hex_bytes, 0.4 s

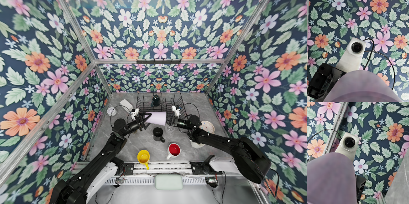R 64 552 306, -96 -8 26, 3 92 40, 5. L -22 519 294, 87 -3 49, -4 -100 3, 69. Camera 801, 0 77 63, 100 0 0

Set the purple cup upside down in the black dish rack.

8048128068008008008E1800800800800800800B34
